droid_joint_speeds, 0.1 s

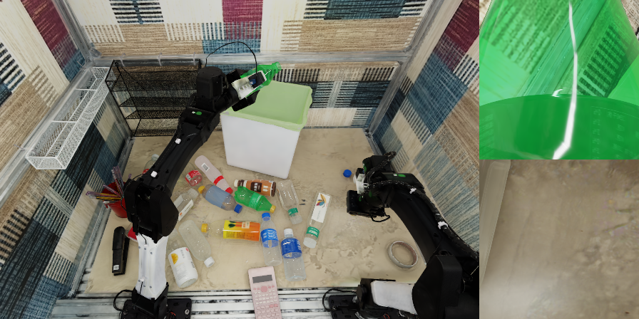R joints -3 73 57 -59 -2 7, 258 -313 126, 23 2 -97, -17 -98 -6, 29. L joints -23 119 125 -11 17 49, 551 13 413, 76 -65 -10, -50 -47 -73, 62. Camera -119 49 868, 63 0 -78, -2 -100 -2

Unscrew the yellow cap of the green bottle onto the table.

[-0.10, 0.42, -0.17, 0.37, -0.01, 0.22, 0.76, -0.02, 0.35, 0.44, -0.12, -0.03, -0.01, 0.41]
